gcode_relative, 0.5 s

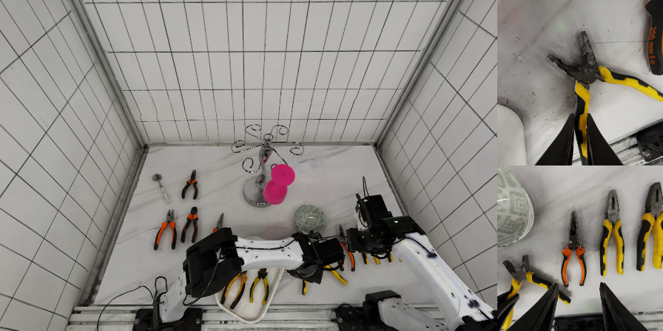R 195 -288 101, 26 -3 -97, -9 -100 0, 53. L 133 -125 31, 13 -19 -97, -39 -91 12, 15. Camera -132 57 884, 65 0 -76, -1 -100 -1

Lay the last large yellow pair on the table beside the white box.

T1 G91 G1 X0.0 Y0.0 Z0.0 A0.0 B0.0 C0.0 S52.8
T2 G91 G1 X-2.4 Y-17.5 Z5.8 A-5.7 B-4.0 C1.9 S0.0
